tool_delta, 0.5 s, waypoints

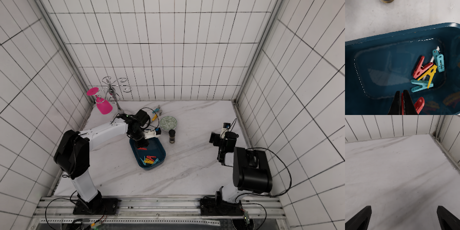R 286 788 520, 7 44 89, 99 7 -11, 93. L -157 774 442, 22 97 6, 33 -1 -94, 3. Camera 870, -1 76 65, 100 1 0

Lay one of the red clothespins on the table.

R500500500 L505499486502503500497
